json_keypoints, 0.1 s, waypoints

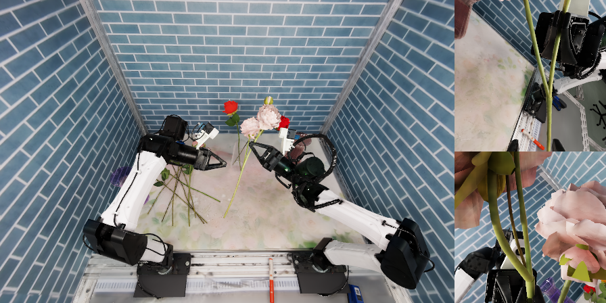R 270 -24 424, 47 81 34, 74 -15 -66, 4. L 231 81 377, -5 -94 -34, -70 -21 68, 26. Camera -145 73 876, 65 -2 -76, -1 -100 1
{"right": {"points": [212.9, -121.7, 382.7, 261.0, -22.5, 431.6, 278.6, -26.2, 415.9]}, "left": {"points": [236.7, 193.4, 418.1, 214.8, 75.9, 392.8, 247.3, 85.7, 361.3]}}

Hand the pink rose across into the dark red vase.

{"right": {"points": [209.3, -129.5, 392.4, 262.3, -32.2, 439.5, 277.2, -36.2, 426.7]}, "left": {"points": [236.2, 226.3, 402.1, 214.0, 111.7, 366.2, 245.1, 124.4, 335.3]}}
